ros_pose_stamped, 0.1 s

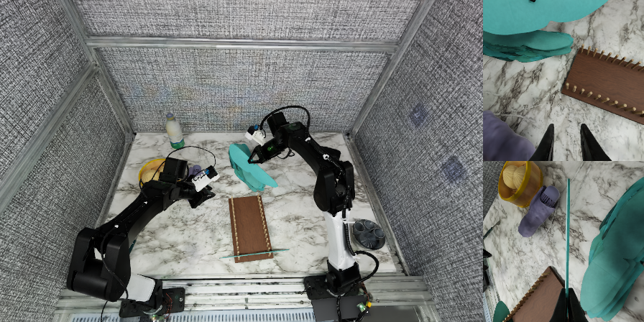R 452 -57 147, 6 68 -73, 62 -60 -51, 2. L 321 109 139, 30 -67 -68, -91 -41 -1, 25. Camera -123 50 896, 61 -7 -79, -8 -100 3
right_pose: {position: {x: 0.4525, y: -0.0569, z: 0.1471}, orientation: {x: -0.882, y: -0.293, z: -0.147, w: 0.338}}
right_gripper: {position: 0.0019}
left_pose: {position: {x: 0.3212, y: 0.1087, z: 0.1392}, orientation: {x: 0.768, y: -0.501, z: 0.337, w: 0.214}}
left_gripper: {position: 0.0253}

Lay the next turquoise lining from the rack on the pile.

right_pose: {position: {x: 0.5193, y: -0.0576, z: 0.1455}, orientation: {x: -0.883, y: -0.114, z: -0.134, w: 0.435}}
right_gripper: {position: 0.0000}
left_pose: {position: {x: 0.2526, y: 0.0737, z: 0.1277}, orientation: {x: 0.763, y: -0.561, z: 0.266, w: 0.181}}
left_gripper: {position: 0.0255}
